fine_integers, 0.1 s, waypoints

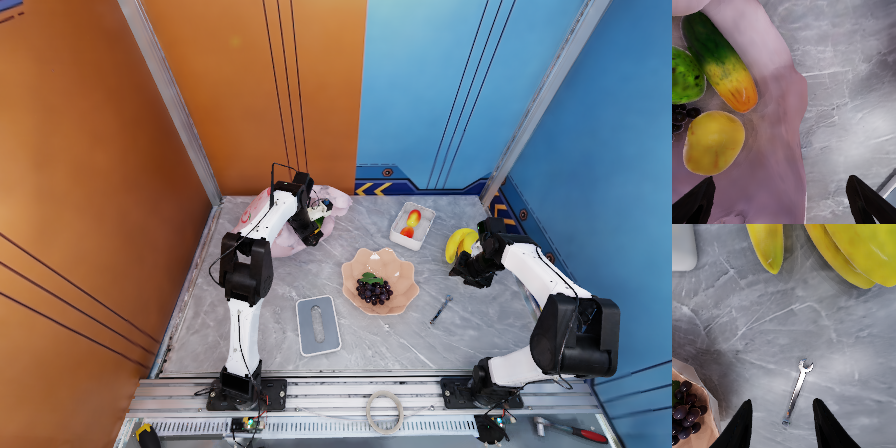R 295 -306 110, 23 13 -96, -47 -85 -23, 45. L 453 172 130, 21 -10 -97, -79 -60 -11, 95. Camera -142 78 876, 65 -1 -76, -1 -100 0
29542,-30627,11035,-28379,7576,-2839,4459,45327,17241,12979,-27795,13952,-3701,9503

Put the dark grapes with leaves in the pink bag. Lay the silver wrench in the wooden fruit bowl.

23828,-27071,9662,-29634,11418,-2940,3968,40608,11180,15002,-25505,18751,-4197,9530
